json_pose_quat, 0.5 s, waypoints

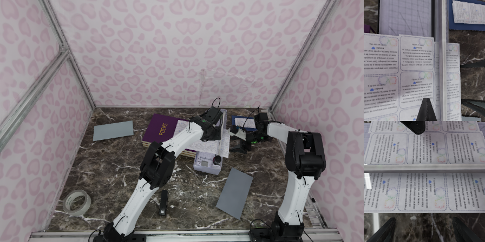R 427 -219 56, 17 67 -72, 96 -26 -1, 74. L 448 -115 101, 36 -42 -83, -28 -90 33, 0. Camera -112 101 889, 65 -5 -76, -5 -100 3
{"right": {"position": [0.427, -0.219, 0.056], "rotation": [0.229, -0.740, -0.561, -0.291], "gripper": 0.074}, "left": {"position": [0.448, -0.115, 0.101], "rotation": [0.197, 0.952, -0.105, 0.211], "gripper": 0.000}}

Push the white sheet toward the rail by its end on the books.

{"right": {"position": [0.431, -0.210, 0.056], "rotation": [0.229, -0.740, -0.561, -0.292], "gripper": 0.075}}
